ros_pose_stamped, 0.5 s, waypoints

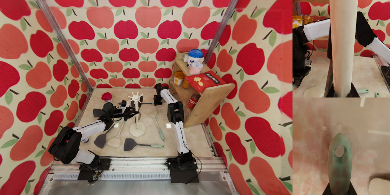R 511 -147 32, 13 21 -97, -99 -4 -14, 16. L 280 13 262, 14 -99 0, -99 -14 5, 18. Camera -129 -48 903, 64 -1 -77, -1 -100 0
right_pose: {position: {x: 0.5115, y: -0.1469, z: 0.0319}, orientation: {x: -0.721, y: 0.682, z: 0.026, w: 0.122}}
right_gripper: {position: 0.0163}
left_pose: {position: {x: 0.2798, y: 0.0131, z: 0.2624}, orientation: {x: 0.546, y: -0.451, z: 0.521, w: 0.476}}
left_gripper: {position: 0.0182}

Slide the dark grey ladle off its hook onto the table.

right_pose: {position: {x: 0.5027, y: -0.1486, z: 0.0220}, orientation: {x: -0.717, y: 0.687, z: 0.042, w: 0.106}}
right_gripper: {position: 0.0000}
left_pose: {position: {x: 0.2800, y: 0.0132, z: 0.2625}, orientation: {x: 0.547, y: -0.450, z: 0.521, w: 0.477}}
left_gripper: {position: 0.0131}
